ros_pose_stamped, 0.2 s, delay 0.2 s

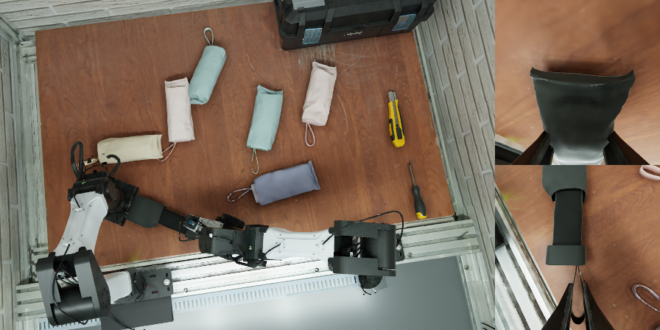R 109 84 41, 25 44 -86, 86 -51 -1, 16. L 213 302 22, -3 -5 -100, 87 -50 0, 54. Camera 67 4 1193, 17 -3 -98, -15 -99 1
right_pose: {position: {x: 0.1094, y: 0.0836, z: 0.0413}, orientation: {x: -0.839, y: -0.475, z: -0.228, w: 0.136}}
right_gripper: {position: 0.0160}
left_pose: {position: {x: 0.2125, y: 0.3021, z: 0.0221}, orientation: {x: 0.866, y: 0.499, z: -0.027, w: 0.015}}
left_gripper: {position: 0.0538}

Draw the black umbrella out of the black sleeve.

right_pose: {position: {x: 0.0878, y: 0.0431, z: 0.0328}, orientation: {x: -0.845, y: -0.491, z: -0.182, w: 0.106}}
right_gripper: {position: 0.0002}
left_pose: {position: {x: 0.2187, y: 0.3122, z: 0.0208}, orientation: {x: 0.865, y: 0.502, z: -0.003, w: 0.001}}
left_gripper: {position: 0.0435}
